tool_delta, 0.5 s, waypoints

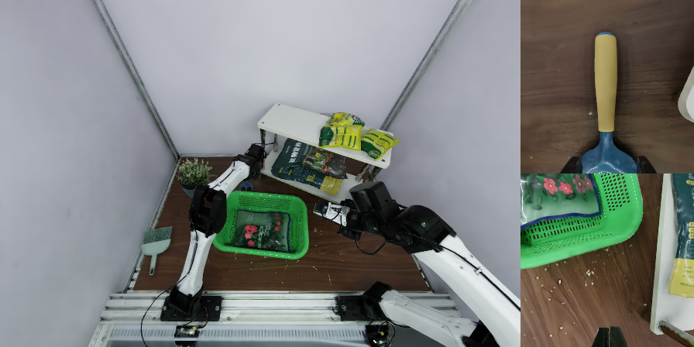R 237 547 272, -25 83 50, 36 -40 85, 0. L -64 716 602, -11 84 53, 99 15 -4, 39. Camera 792, -1 76 65, 100 1 0

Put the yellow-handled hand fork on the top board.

R500500500 L501500566501503499501
